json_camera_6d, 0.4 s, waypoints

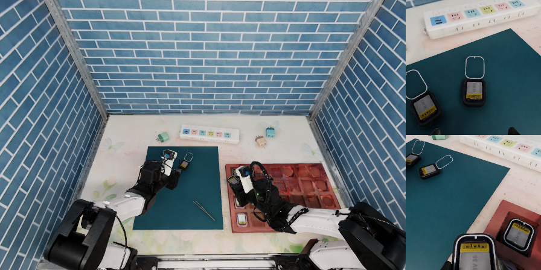R 133 195 872, -51 -28 82, 83 -40 38, 36. L -120 142 905, 37 -27 89, 90 34 -27, 55. Camera 881, 2 -64 -77
{"right": {"position": [0.133, 0.195, 0.872], "rotation": [-0.217, -0.876, -0.430, 0.834, -0.395, 0.385], "gripper": 0.036}, "left": {"position": [-0.120, 0.142, 0.905], "rotation": [0.227, -0.903, -0.363, 0.901, 0.337, -0.273], "gripper": 0.055}}

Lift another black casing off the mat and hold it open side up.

{"right": {"position": [0.192, 0.204, 0.881], "rotation": [-0.052, -0.932, -0.359, 0.987, -0.102, 0.121], "gripper": 0.029}, "left": {"position": [-0.147, 0.134, 0.927], "rotation": [0.009, -0.937, -0.349, 1.000, 0.007, 0.007], "gripper": 0.056}}
